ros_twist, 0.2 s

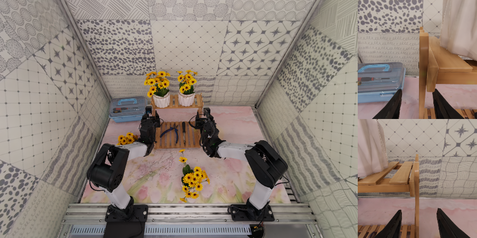R 461 -86 228, 100 2 -3, 2 -100 0, 53. L 478 211 217, 100 7 -5, 6 -100 -2, 47. Camera -108 57 884, 63 -1 -78, 0 -100 0

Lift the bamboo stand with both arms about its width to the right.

right_twist: {linear: {x: 0.058, y: 0.000, z: -0.004}, angular: {x: 0.01, y: 0.00, z: 0.01}}
right_gripper: {position: 0.052}
left_twist: {linear: {x: 0.003, y: -0.002, z: 0.002}, angular: {x: 0.00, y: 0.00, z: 0.00}}
left_gripper: {position: 0.047}
